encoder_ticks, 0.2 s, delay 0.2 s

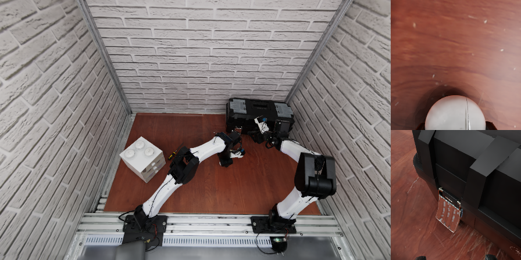R joints -8 98 61 0 -36 -24, 468 -275 139, 71 48 -52, 55 -83 -2, 43. L joints -50 144 128 -65 6 29, 322 -112 21, 1 -20 -98, -98 -18 3, 40. Camera -121 81 877, 63 -1 -78, 0 -100 2
1957,3168,2741,2046,1638,1780,43,1483,3684,3503,1313,2120,2378,40

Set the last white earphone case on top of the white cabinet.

1957,3168,2741,2046,1638,1780,44,1559,3590,3478,1258,2124,2447,0
